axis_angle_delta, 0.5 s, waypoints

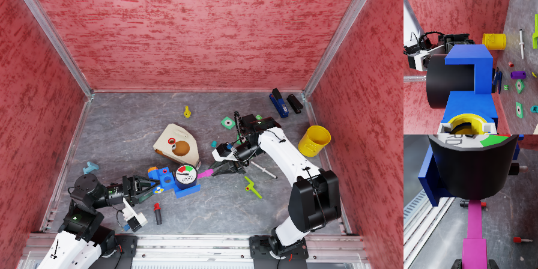R 207 -72 223, -35 84 -42, 93 38 -2, 17. L 147 107 247, 26 -96 -8, -3 8 -100, 36. Camera -83 -38 924, 52 1 -85, 1 -100 -1

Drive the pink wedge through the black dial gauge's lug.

right position: -0.4 0.4 0.0; rotation: 0.85 -0.29 -0.43 1.2; gripper: 0.0
left position: 0.0 0.0 0.0; rotation: 0.12 0.44 -0.89 0.1; gripper: 0.0
